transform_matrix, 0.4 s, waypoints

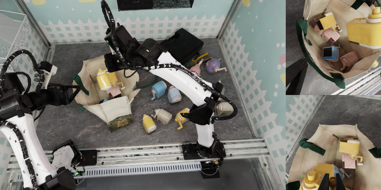R 302 102 323, 49 53 -69, 47 -83 -31, 9. L 205 257 303, 65 -56 -52, -38 -83 42, 94. Camera -158 1 873, 49 -3 -87, -6 -100 0
right matrix: 0.736 0.471 0.486 0.302 0.178 -0.828 0.532 0.102 0.653 -0.305 -0.693 0.323; gripper: 0.009
left matrix: 0.658 -0.379 0.651 0.205 0.075 -0.827 -0.558 0.257 0.749 0.416 -0.516 0.303; gripper: 0.094

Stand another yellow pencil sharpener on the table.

right matrix: 0.822 0.379 0.424 0.282 0.133 -0.853 0.504 -0.041 0.553 -0.358 -0.752 0.360; gripper: 0.000
left matrix: 0.655 -0.387 0.649 0.204 0.068 -0.825 -0.561 0.255 0.752 0.412 -0.514 0.304; gripper: 0.095
